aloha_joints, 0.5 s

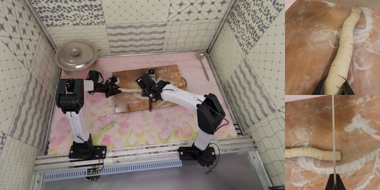R joints 49 100 77 -38 28 41, 337 -38 131, 62 1 -79, 1 -100 -1, 3. L joints 0 116 61 -11 57 62, 390 161 35, 22 -85 -48, -97 -26 0, 26. Camera -185 20 944, 51 -1 -86, 1 -100 2
[-0.002, 2.016, 1.056, -0.200, 0.992, 1.089, 0.29, 0.848, 1.750, 1.349, -0.671, 0.487, 0.718, 0.03]

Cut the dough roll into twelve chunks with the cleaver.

[-0.002, 2.016, 1.056, -0.200, 0.992, 1.089, 0.28, 0.876, 1.781, 1.392, -0.707, 0.547, 0.758, 0.00]
